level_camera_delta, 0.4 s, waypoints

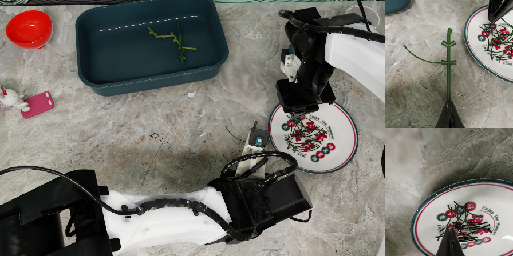R 215 662 371, 0 100 -2, 99 0 15, 3. L 102 667 242, 15 70 70, 97 2 -23, 4. Camera 716, -1 89 45, 100 1 0

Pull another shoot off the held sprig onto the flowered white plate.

R530517502502495499497 L500500500500500500496
